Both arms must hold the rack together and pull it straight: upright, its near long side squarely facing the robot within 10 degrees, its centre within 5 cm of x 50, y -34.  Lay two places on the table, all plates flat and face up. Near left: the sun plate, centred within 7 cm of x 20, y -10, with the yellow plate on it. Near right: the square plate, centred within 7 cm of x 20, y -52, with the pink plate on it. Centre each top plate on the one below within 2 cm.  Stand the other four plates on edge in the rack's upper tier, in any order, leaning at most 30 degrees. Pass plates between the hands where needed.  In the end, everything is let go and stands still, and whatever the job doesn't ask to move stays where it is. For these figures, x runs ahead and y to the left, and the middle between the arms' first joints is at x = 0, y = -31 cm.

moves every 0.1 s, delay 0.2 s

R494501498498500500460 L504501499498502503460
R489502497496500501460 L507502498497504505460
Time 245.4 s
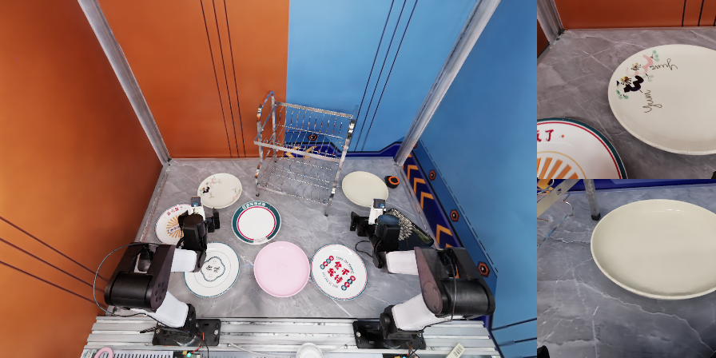C550 R589705375511539591599495490096 L434697378478536591597515517096

R482503494493501501460 L513503496494507509460
R476500492491501502471 L518502495493509512470
R472496490490502501481 L522501493491512516480
R472495489489503501495 L523502492490513518494
R472496485487503499500 L522503491489514520500
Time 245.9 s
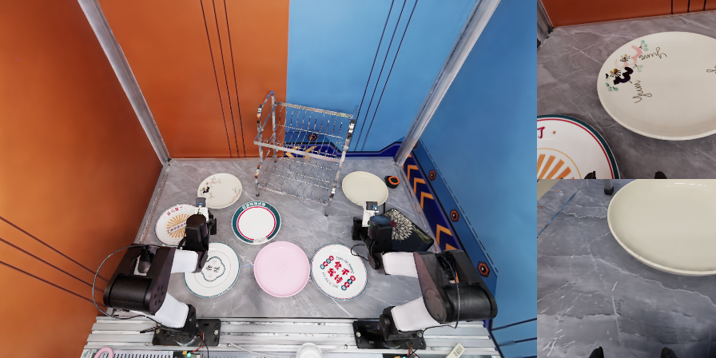C550 R581709371508549587600494494028 L439699376482540590597524508028

R474499480486503497500 L522503491489514520500
R475499476485503495500 L521502491490515521500
R475499473485503494500 L521500492491515521500
R477497469486502492500 L521498492492516521500
R479496467486501490500 L521497492492516520500
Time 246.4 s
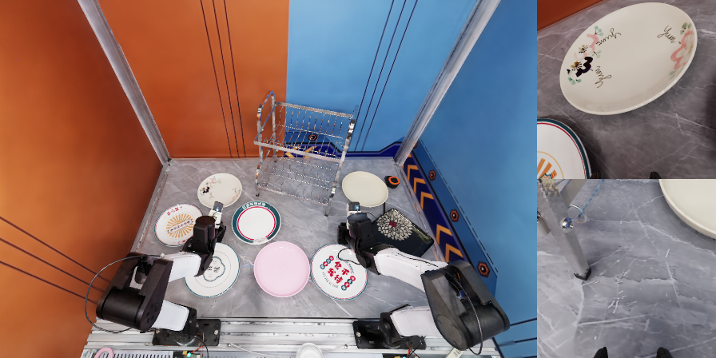C550 R566709363507563577599490499028 L448702370491549587588545484028

R482495464487500488500 L520496492493516520500
R484495463487499486500 L520496492493516520500
R493494472491500489500 L513497494495511515500
R496495470492499487500 L513497494496512515500
R495496466492497485500 L513496493496513515500
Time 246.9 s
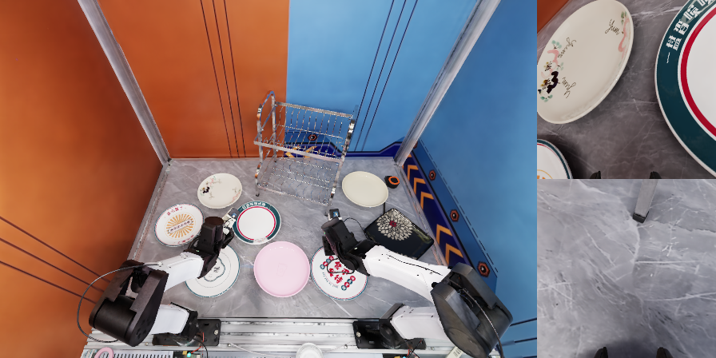C550 R553709350509574566597478511028 L456704365498556583571560462028

R496493473494497487500 L512494495498511512500
R496493472494495486500 L514492495498512513500
R499495469493495483500 L517493493497514514500
R497496462492491480500 L520493491496517516500
R497496459492489478500 L520493489496518517500
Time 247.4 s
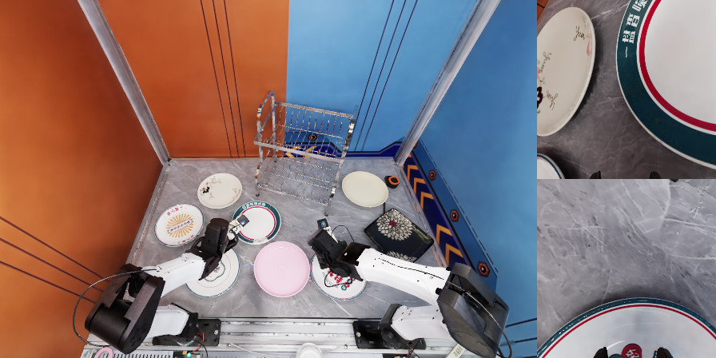C550 R549708339514579560591466523028 L460706360502560580553567448028

R503496460493489477500 L519494488496519517500
R505495461494489476500 L520496486495520518500
R507494463495489476500 L519496485496520517500
R508493464496488476500 L520496485496521517500
R510492465498487476500 L519496484496521516500
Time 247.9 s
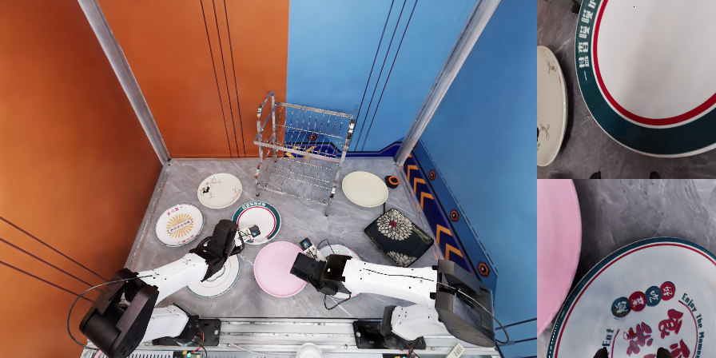C550 R543708324519581555576452544028 L466706355508565575528571436028

R511492468499488477500 L518495485496520515500
R513492478500492481500 L513494489497515512500
R513491484501494483500 L511495491498513510500
R512490486502494484500 L510495492498512508500
R510490486502494485500 L511495492499512507500
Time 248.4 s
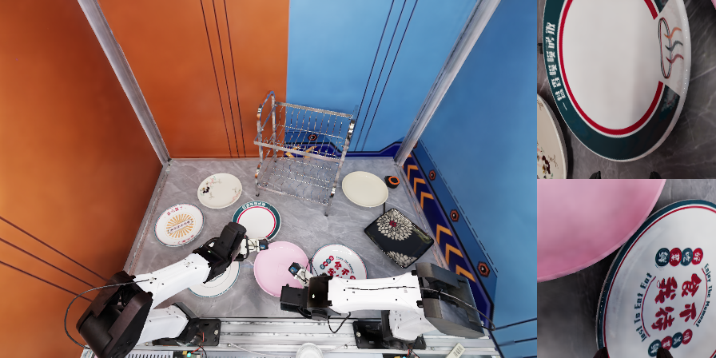C550 R541708310525580555554441560028 L471706348512571569498570429028

R510491488503494486500 L511493494499510506500
R512491494503497489500 L509492496500508504500
R512491495503497489500 L508492497500506503500
R512490495503497489500 L507492497500506503500
R511490494503497489500 L508492497500507503500
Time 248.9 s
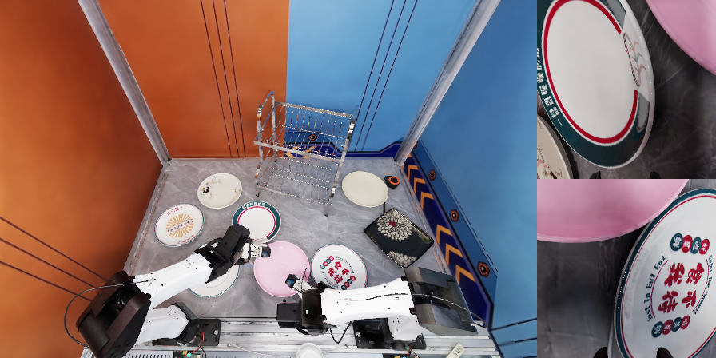C550 R541708305527578557544437564028 L473706345514573566485568428028

R510490494503496489500 L508492497500507503500
R510490494503497489500 L508492497500507503500
R511490497503498490500 L507492498500505502500
R511491500503499491500 L506492499501503501500
R512490502503500492500 L505492500
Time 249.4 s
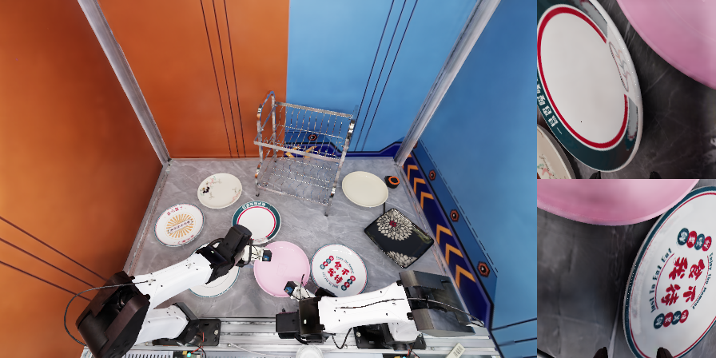C550 R541708302528576559537435566028 L474707343515575565477566429028

R511491502503500492500 L504492501
R511491502503500493500 L503492501
R511491502503500493500 L503492501
R510491502502500493500 L503493501
R508493502502500494500 L502495501
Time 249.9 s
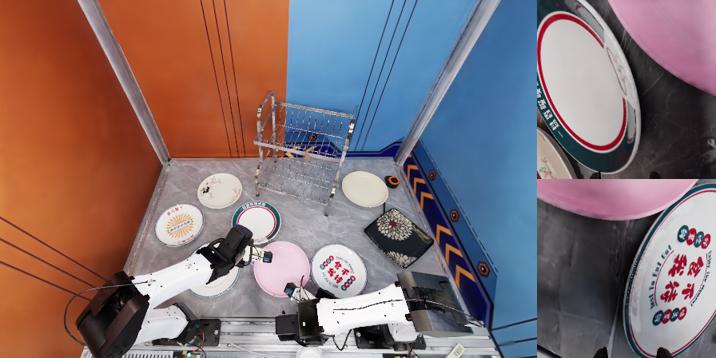C550 R542707302529575559536434566028 L474706343516575565476566429028

R507495502502500496500
R505497502501500497500
R503499501
hold
hold
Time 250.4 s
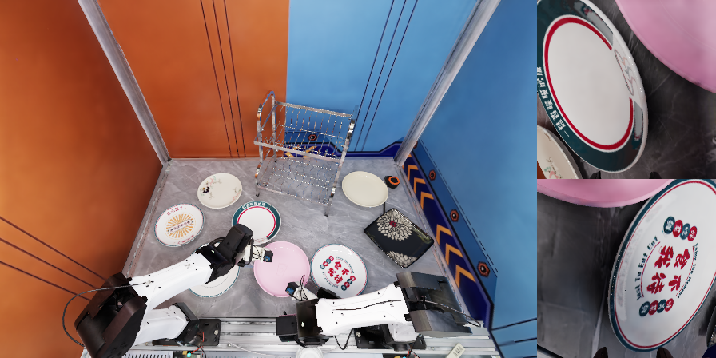C550 R543705302533573560533431565028 L475705343516574565476567429028

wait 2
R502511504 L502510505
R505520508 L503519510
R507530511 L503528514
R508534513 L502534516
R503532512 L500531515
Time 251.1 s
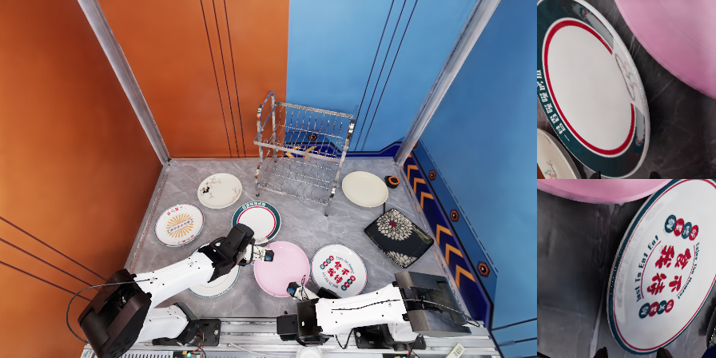C550 R546709303535572560532431565028 L476708345516575565475566430028

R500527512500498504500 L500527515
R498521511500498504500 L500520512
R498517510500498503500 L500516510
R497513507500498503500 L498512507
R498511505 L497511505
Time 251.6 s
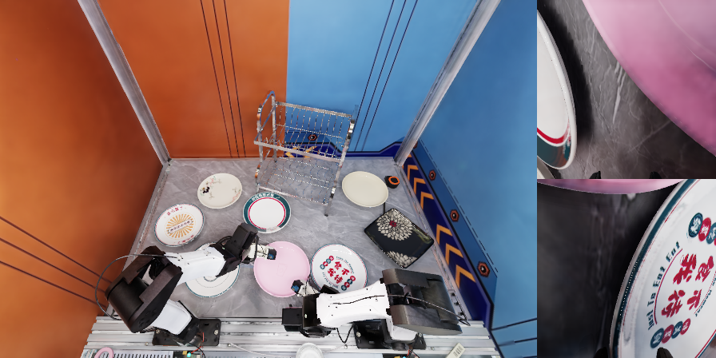C550 R549717308535572560532431565028 L478716350516574565475567430028

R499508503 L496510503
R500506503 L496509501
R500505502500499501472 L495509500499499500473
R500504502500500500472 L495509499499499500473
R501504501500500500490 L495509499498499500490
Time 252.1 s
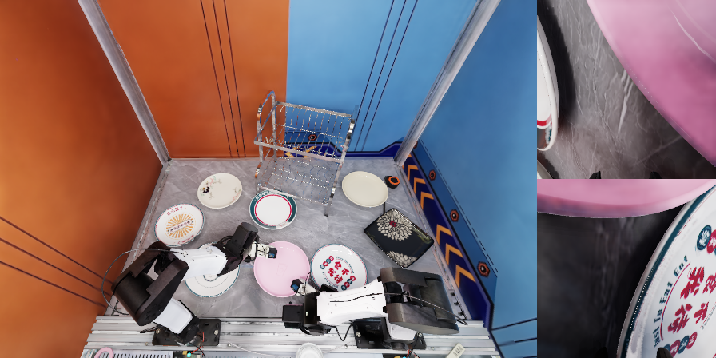C550 R548719309533573560532431565010 L479717352517573566475568431010

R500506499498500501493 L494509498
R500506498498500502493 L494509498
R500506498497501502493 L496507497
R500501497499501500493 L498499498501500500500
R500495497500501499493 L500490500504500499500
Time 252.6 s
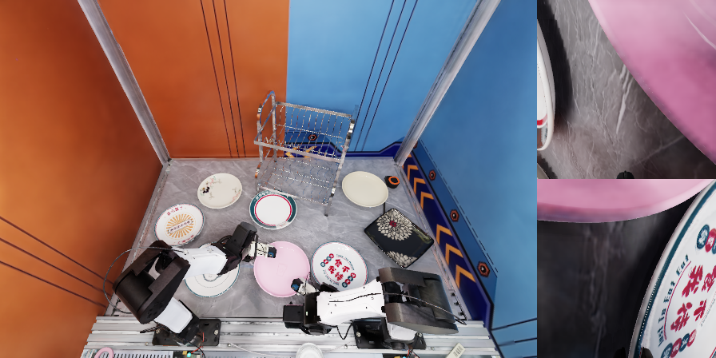C550 R549719310534570563530428563008 L478718352517574565476567430000

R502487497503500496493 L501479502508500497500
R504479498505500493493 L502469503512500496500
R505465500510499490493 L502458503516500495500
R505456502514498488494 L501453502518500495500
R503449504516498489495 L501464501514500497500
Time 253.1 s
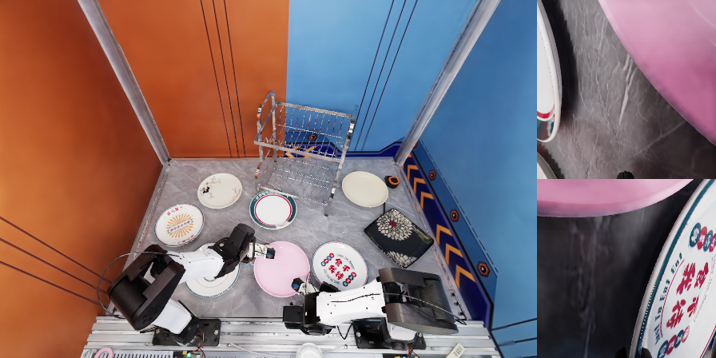C550 R549715310536566566527425560006 L477714352519569570478572435000

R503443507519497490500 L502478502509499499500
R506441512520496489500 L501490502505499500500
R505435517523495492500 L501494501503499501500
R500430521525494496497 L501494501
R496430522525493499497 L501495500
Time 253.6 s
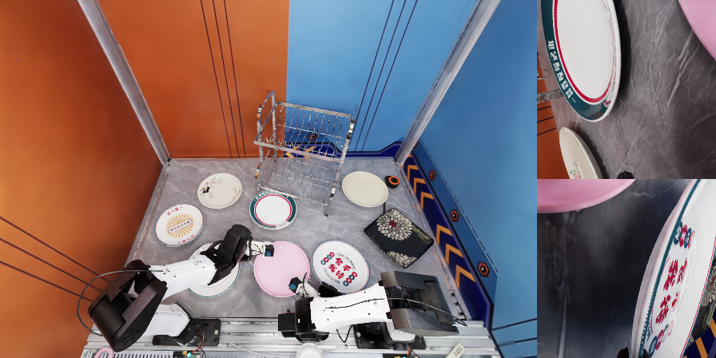C550 R548705309540559570526419553005 L477707352522561576481579442000

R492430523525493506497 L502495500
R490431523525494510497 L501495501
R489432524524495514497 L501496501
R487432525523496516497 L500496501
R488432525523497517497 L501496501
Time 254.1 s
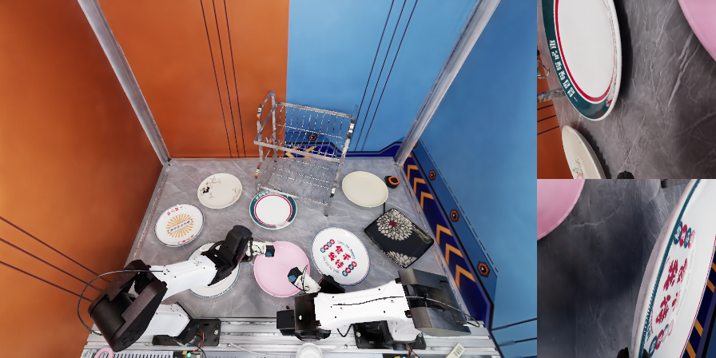C550 R544692313534553577537417541005 L477707352520560577480580443000

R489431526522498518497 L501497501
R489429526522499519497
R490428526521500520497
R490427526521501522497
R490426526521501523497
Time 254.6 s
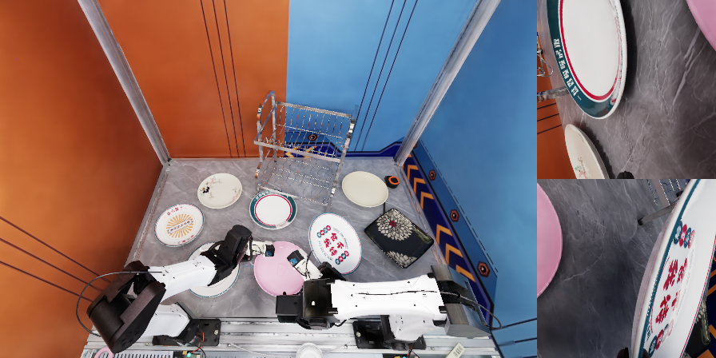C550 R538677319523553582562427530005 L477706352521559578480580444000

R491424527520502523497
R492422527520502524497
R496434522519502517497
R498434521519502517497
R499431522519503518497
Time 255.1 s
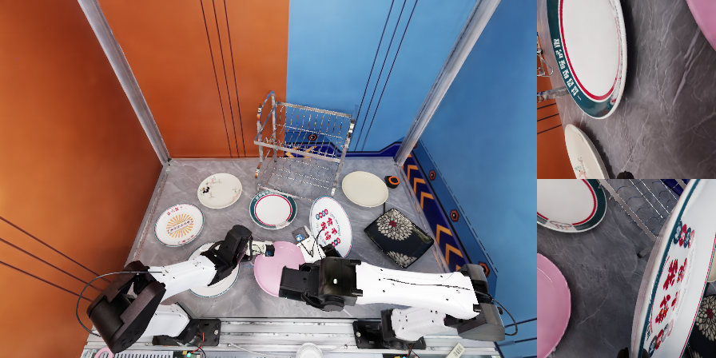C550 R533662325512553584581445523005 L477706352521559578480580444000

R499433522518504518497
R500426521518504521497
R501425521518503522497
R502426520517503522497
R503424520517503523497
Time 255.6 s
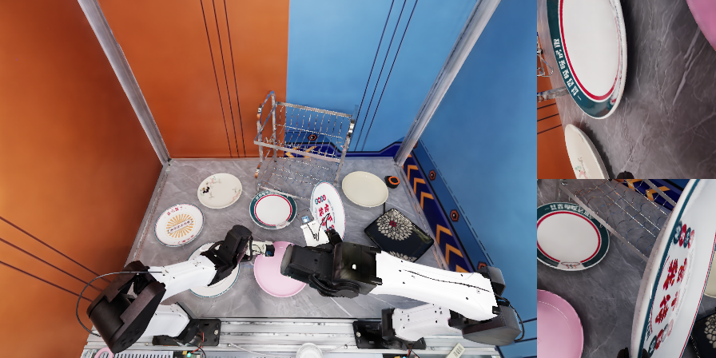C550 R530650331505550587588457519005 L477706352521559578480580444000

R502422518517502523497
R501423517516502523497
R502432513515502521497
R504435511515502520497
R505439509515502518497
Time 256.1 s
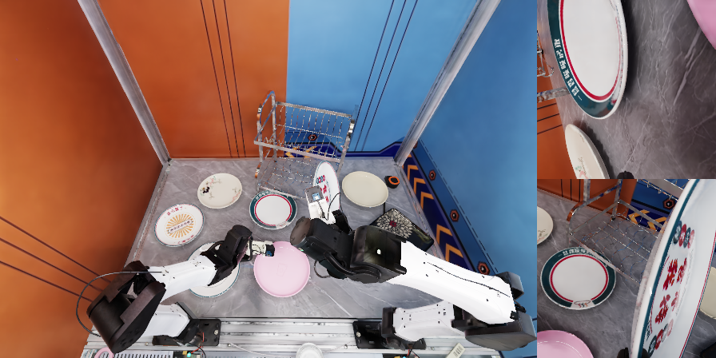C550 R529636337497544590594470517005 L477706352521559578480581444000

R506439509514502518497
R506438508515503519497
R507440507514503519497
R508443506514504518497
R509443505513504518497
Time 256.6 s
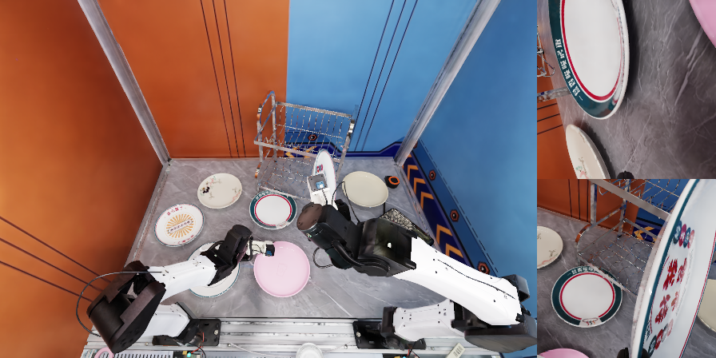C550 R528630340493541591595474519005 L477705352521559578480581444000

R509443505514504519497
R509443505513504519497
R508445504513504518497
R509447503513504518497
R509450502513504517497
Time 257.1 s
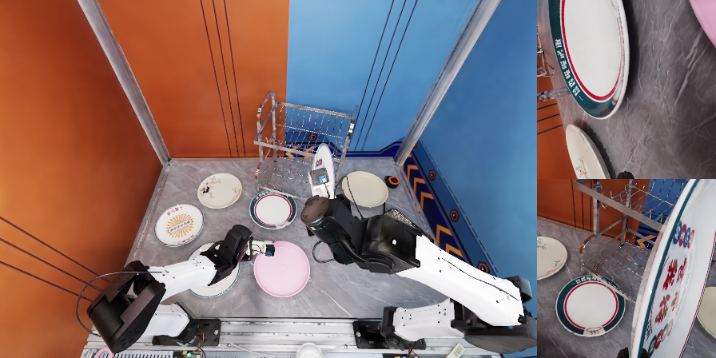C550 R527627341491539592595477519005 L477705352521559578480581444000

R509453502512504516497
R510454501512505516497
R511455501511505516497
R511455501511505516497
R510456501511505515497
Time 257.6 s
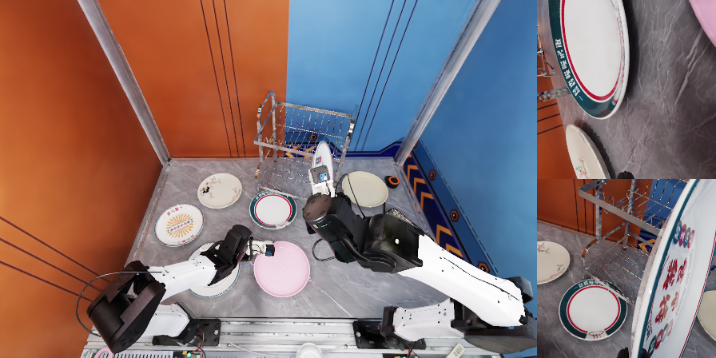C550 R527625341490538592596478520005 L477705352521559578480581444000

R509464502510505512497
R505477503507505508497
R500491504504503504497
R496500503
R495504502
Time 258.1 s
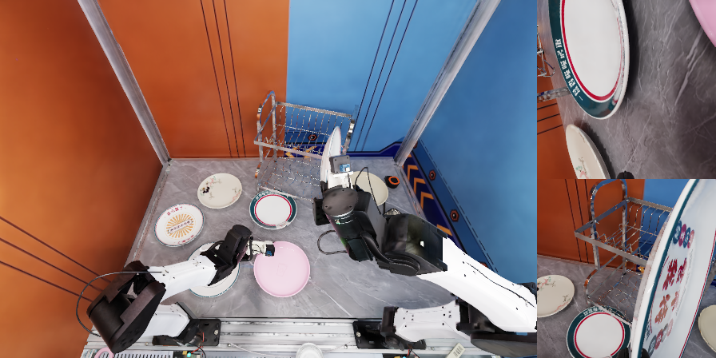C550 R531613341490526596599489513005 L477705352521559578480581444000

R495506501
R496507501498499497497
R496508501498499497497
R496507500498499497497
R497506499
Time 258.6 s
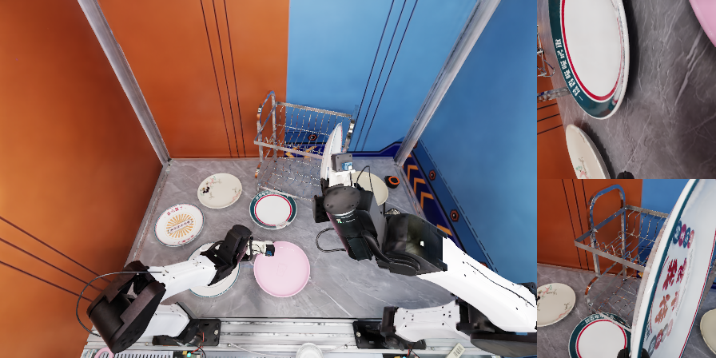C550 R530612342490525596599491512005 L477705352521559578480581444000

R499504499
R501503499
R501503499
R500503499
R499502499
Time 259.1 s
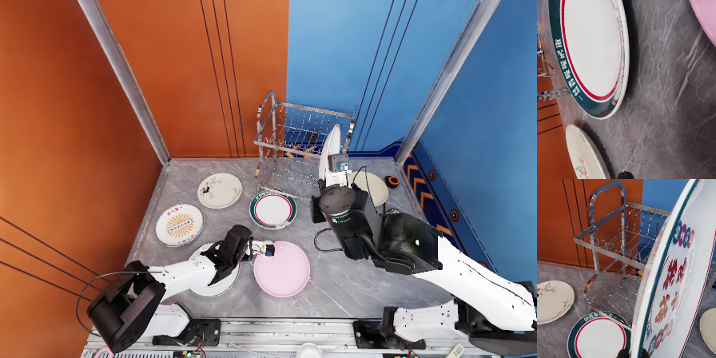C550 R529613342491526596599489512005 L477705352521559578480581444000

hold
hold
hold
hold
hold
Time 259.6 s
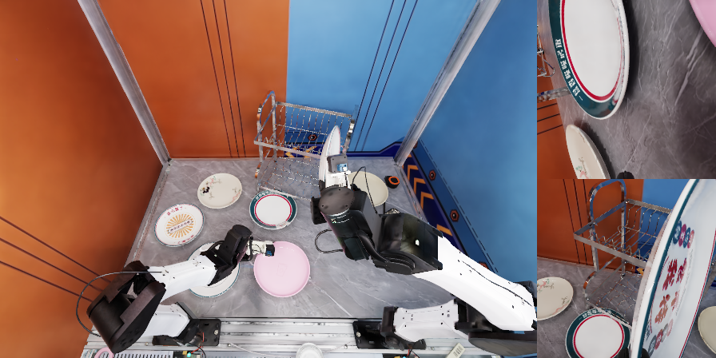C550 R530614342491527596598488513005 L477705352521559578480581444000

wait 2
R501491507501500504497
R502483514502499507497
R502472523504498510497
R501461528506497513497
R497462523507496513497
R496463525508495512497
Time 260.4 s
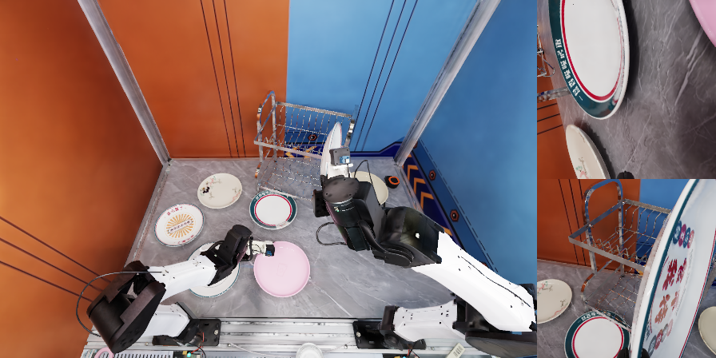C550 R532612348491527596599492511005 L477705352521559578480581444000

R497465529508494510497
R498464535509494509497
R501465538509495508497
R501467538510494508497
R501468537510493507497
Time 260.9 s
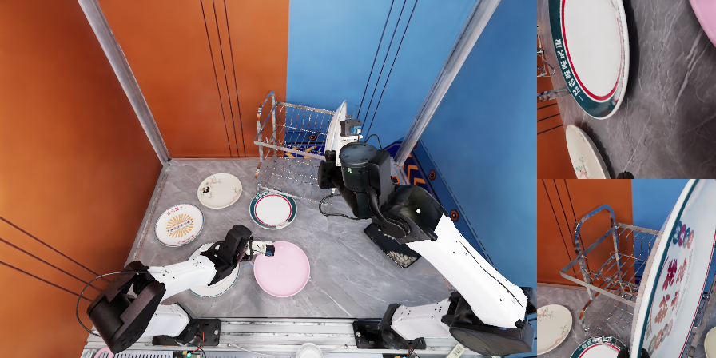C550 R536605362491524597599498510005 L477705352521559578480581444000

R502471538509493507497 L504501502499502500527
R502472538509492507497 L508501505498503501527
R503472537510492507497 L511502507498504501518
R502476534510492507497 L514503508497505502500
R500478530510493507497 L515505508496506502500
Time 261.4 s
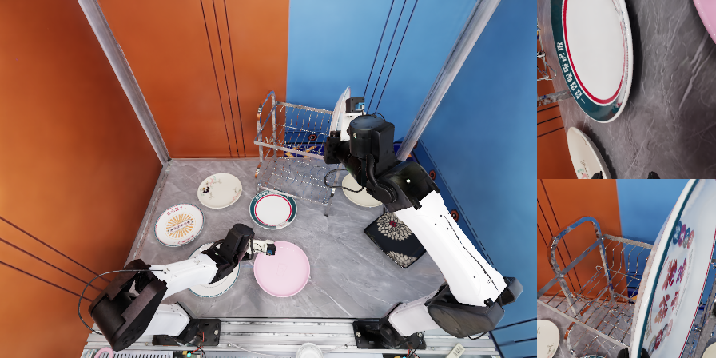C550 R542606379491526596600500509005 L479705354522559578480580444026

R497476525511493507497 L515505507496506502500
R496473520512493507497 L512505505496506502500
R495467512513493507497 L507506502496504502500
R496465509514494507497 L506506501496504502500
R496466508514495506497 L505506502496503502500
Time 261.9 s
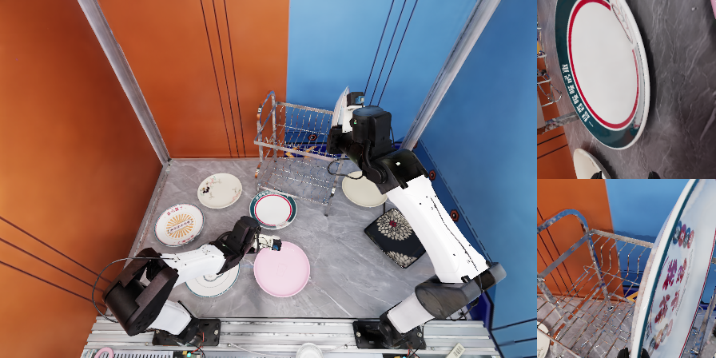C550 R545612389489530595599501511005 L484705357525561575476579444026

R496468509514495506497 L505506502497503502500
R496471510513496505497 L505506502497503501500
R496474510512496505497 L504507501497503501500
R496476510511496505497 L504506502497503501500
R496477510511496505497 L504505503497503501500
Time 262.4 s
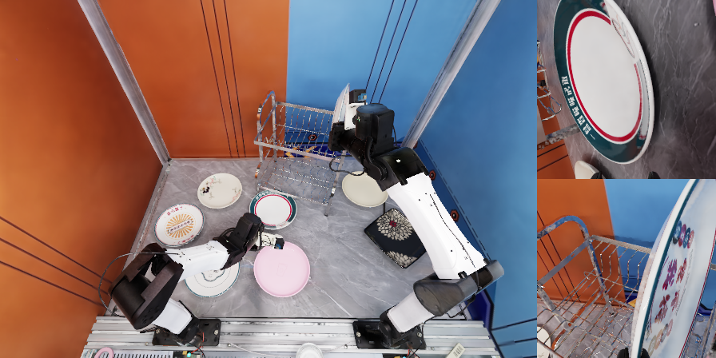C550 R546612392488528595599503512005 L487705359528563572473577443026

R496477509511496505497 L503504502497502501500
R495475506512496505497 L500505501
R494474504512496504497 L498505499
R494474503511496504497 L497506498
R494475502511496504497 L497506499
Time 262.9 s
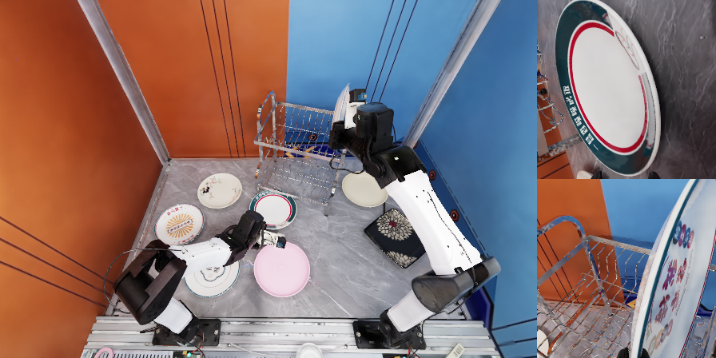C550 R547613394488528595599503512005 L489705360529564571471577442026

R494475502511496504497 L498505499
R494475502511496504497 L498505499
R495476502510497504497 L499503499
R497478502509498503497
R499481501508499503497
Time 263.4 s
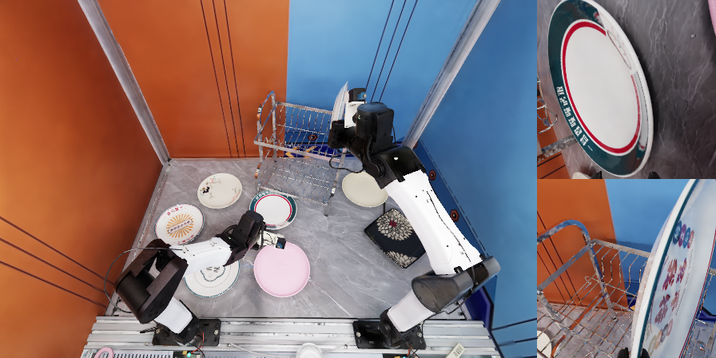C550 R546611395485526595599504514005 L489706360529566570471575441026

R500484500506500502497
R500488499504500502497
R501493498
R501495498
R501496498
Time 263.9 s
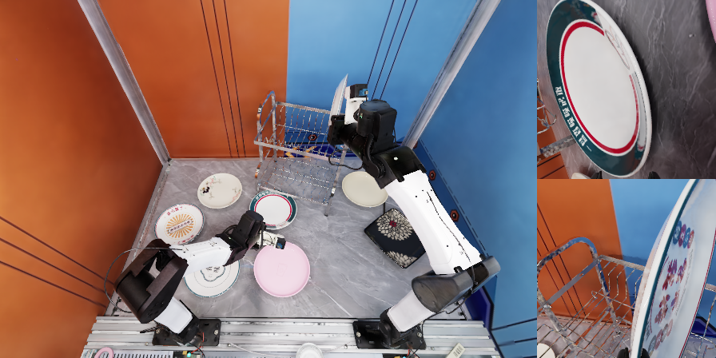C550 R545608396484520597599505516005 L488706359529566570470575441026

R501497497
R501497497
R501497498
R501497498
R501497498
R501497498
R501497498
R501497498
R501498498
R501498498
R501498498
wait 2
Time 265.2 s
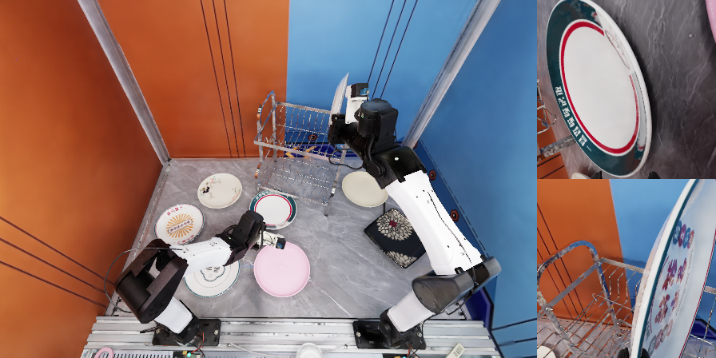C550 R545606395483519597599506516005 L488706359529566570470575441026

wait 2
R503510504
R507520509499500500497
R506530511498499501497 L501508505
R503537513497499501497 L502517510
R498538513496499502497 L503523515
R495535511496498502497 L505521518
